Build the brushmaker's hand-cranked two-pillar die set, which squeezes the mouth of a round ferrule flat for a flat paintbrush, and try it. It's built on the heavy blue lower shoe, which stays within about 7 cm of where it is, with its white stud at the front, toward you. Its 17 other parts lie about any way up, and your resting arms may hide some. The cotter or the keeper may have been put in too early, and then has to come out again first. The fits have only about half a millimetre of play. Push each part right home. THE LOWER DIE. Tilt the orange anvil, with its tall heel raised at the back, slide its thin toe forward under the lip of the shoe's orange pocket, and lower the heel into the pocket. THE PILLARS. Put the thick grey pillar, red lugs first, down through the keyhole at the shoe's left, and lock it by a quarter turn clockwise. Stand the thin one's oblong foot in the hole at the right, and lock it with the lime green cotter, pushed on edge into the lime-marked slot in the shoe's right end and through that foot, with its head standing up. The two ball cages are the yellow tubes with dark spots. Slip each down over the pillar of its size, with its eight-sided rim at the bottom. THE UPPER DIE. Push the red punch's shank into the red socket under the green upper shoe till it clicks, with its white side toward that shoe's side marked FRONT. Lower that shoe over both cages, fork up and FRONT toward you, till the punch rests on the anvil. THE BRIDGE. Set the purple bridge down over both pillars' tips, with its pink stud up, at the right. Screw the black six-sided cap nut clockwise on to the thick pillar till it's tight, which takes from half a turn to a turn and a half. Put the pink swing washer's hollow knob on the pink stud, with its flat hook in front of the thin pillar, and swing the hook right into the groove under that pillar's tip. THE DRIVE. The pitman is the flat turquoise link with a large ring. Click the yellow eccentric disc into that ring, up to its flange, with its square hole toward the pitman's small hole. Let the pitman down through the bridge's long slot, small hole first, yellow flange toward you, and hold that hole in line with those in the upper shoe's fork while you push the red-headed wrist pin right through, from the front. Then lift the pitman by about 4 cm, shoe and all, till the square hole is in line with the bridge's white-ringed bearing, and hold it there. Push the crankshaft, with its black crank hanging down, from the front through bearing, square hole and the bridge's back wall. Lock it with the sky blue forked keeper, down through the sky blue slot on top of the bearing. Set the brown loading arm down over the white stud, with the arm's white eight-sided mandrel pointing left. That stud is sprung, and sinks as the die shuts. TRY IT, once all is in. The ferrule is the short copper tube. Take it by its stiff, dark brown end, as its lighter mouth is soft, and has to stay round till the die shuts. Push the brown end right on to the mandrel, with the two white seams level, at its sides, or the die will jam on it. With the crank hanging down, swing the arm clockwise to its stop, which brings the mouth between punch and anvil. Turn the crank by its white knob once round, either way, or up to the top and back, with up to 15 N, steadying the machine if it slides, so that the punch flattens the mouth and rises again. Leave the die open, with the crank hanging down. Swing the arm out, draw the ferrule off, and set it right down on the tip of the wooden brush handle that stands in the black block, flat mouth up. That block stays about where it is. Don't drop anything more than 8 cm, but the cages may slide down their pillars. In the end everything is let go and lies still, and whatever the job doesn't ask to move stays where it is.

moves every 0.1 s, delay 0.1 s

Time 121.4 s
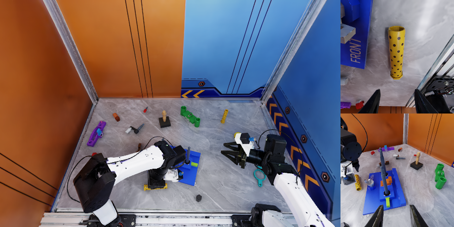C549 R556670345414525545547501589034 L480701320472596497509500400050

hold
L502507503501501498500
L503513505502501496500
L500524505502501496500
L497532504502501497500
L495533503501501497500
L496530504501501497500
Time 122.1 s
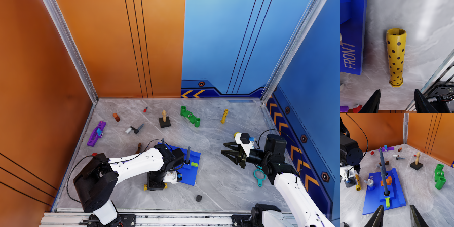C549 R556670345414525545547501589034 L478707319472596498510500400050

L497526504501502497500
L497523504501502498500
L496520502
L494518501500502499500
L496513501
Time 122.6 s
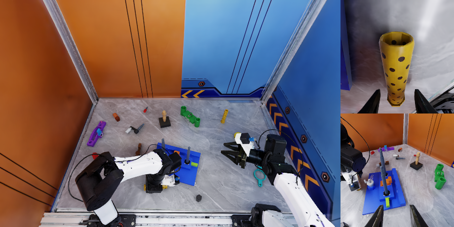C549 R556670345414525545546501589034 L476715319472596497510500400050

L498508502
L500506502
L499505501
L498505501
L498505501
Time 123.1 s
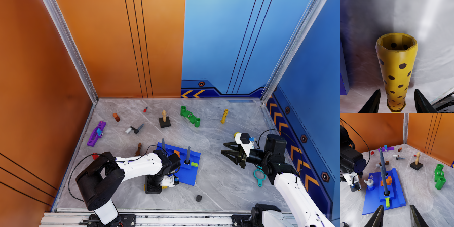C549 R556670345414525545546501589034 L476716319472596498510500400050

L498503501
L500502501
hold
hold
hold
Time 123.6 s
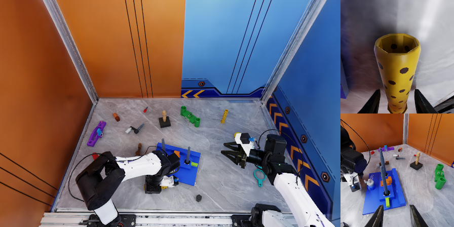C549 R556670345414525545546501589034 L475717319473596498508500400050

hold
L499500499500499500460
L499500499500499500460
L500500499500499500468
L500499499500499500476
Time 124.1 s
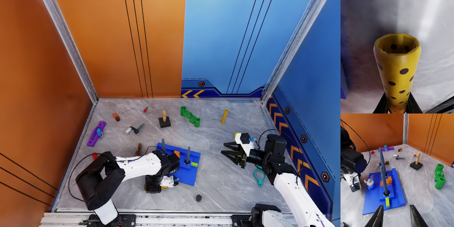C549 R556670345414525545546501589034 L475717319473596498508500400024

L500499500500499500477
L500499499500499500477
L500499499
L500499500
L500499500
hold
L496492497499500502490
L493484495498500503490
L492472495497500503490
L493462497497500502490
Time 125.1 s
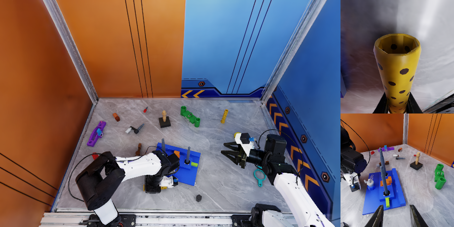C549 R556670345414525545546501589034 L474717318471596496509499400024

L503450502499499497490
L509445503499499493490
L522438506502498481490
L533433508504497470490
L546430512508498459490
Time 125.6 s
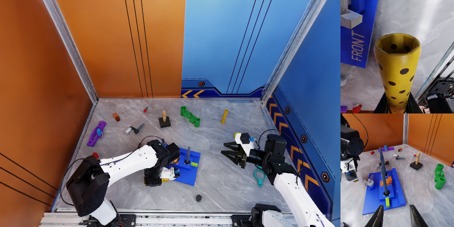C549 R556670345414525545546501589034 L478699322481598498513501401024

L556429517511500452490
L559430522515501449490
L562427529519501447490
L557421540526496448490
L552415550531491448490
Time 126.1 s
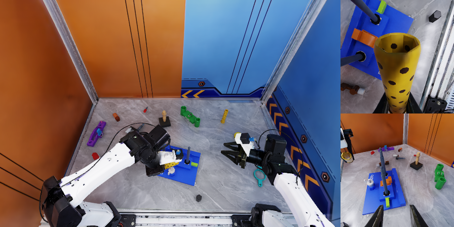C549 R556670345414525545546501589034 L490679326526596510520505402024

L538419558533481451490
L526425563532474454490
L513435564529468457490
L504439565527464458490
L496442559526465459490
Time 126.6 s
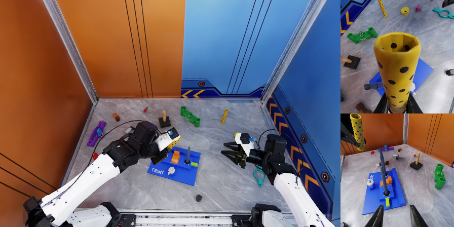C549 R556670345414525545546501589034 L498663342557569545548516414024

L491442552526467459490
L488446542526472461490
L487450534525476464490
L492462524522484472490
L496473517520490478490
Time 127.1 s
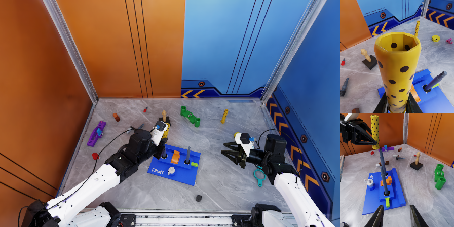C549 R556670345414525545546501589034 L493665356550543575582505443024

L498479512516494485490
L497489510512495492490
L497489511509495495490
L496489511508495497490
L496489510507495498490
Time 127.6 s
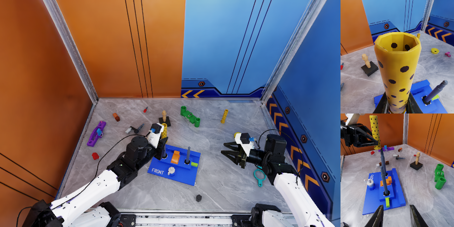C549 R556670345414525545546501589034 L493665357552531579584499445024

L497489508506496498490
L497489507506497498490
L498489506506497498490
L499489505505498498490
L500489504505499498490
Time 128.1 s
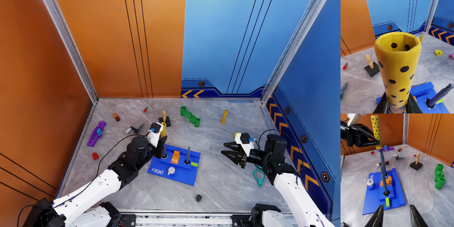C549 R556670345414525545546501589034 L492665359550530581585500448024

L502484503505500497490
L503482502506501496490
L503483501505501496490
L503485501505501497490
L502489500503501498490
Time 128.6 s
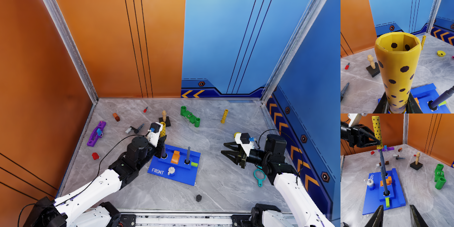C549 R556670345414525545546501589034 L492665360548528583586501450024

L502491500
L501493499
L501494499
L501495499
L501496500
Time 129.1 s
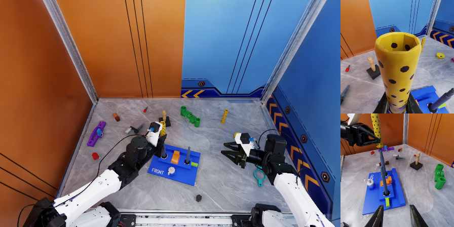C549 R556670345414525545546501589034 L492663360549526583586501450024

L501498500
hold
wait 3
L500502500
L500503500499501499490
L499504500
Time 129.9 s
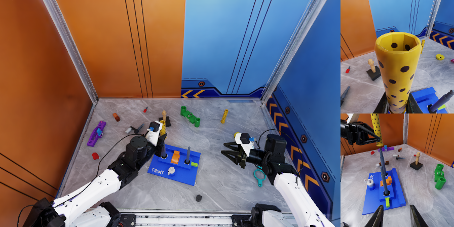C549 R556670345414525545546501589034 L492662360549525584586501449024

L499505500
L499506500
L500507499
L499508499
L499509499
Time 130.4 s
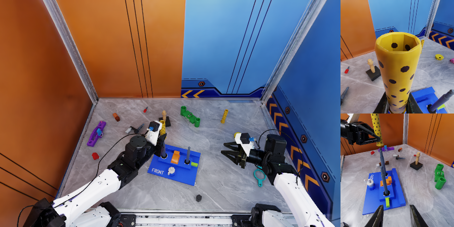C549 R556670345414525545546501589034 L492662360550525583586500449024

L499510499
L499510499
L498511499
L498511499
L498511499
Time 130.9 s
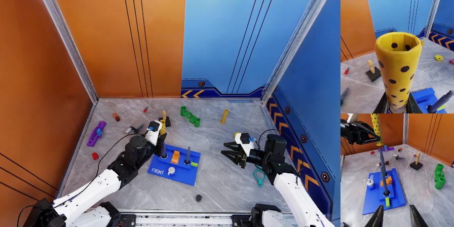C549 R556670345414525545546501589034 L492662360550524583586500449024

L499509499
L500505500
hold
hold
hold
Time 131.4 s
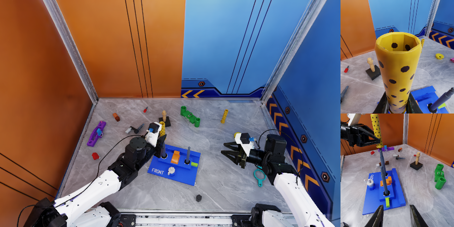C549 R556670345414525545546501589034 L491664360550525583586500449024

L500502500
L500503500
L500503500
L500504500498499500490
L499504500
L499504500
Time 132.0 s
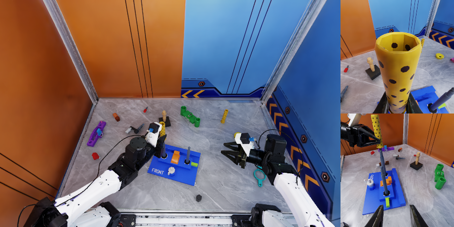C549 R556670345414525545546501589034 L492664360550525583586499449024

L500504499
L500504500
L500503500
hold
L500501500
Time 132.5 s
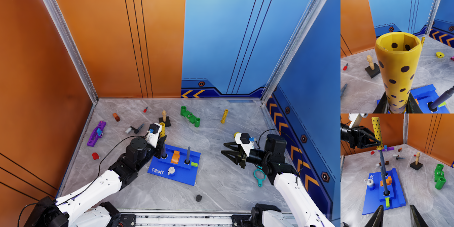C549 R556670345414525545546501589034 L491666360549527583586499449024

L501501500502500499490
L501503500
L500505500501500500490
L501505500
hold
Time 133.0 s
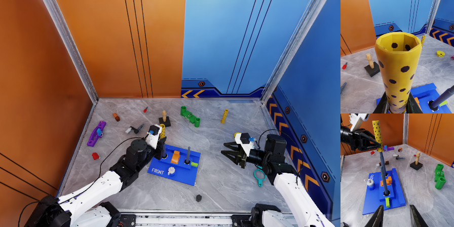C549 R556670345414525545546501589034 L491669360550527583586499449024

hold
L500498500
L501497500
L500498500
hold
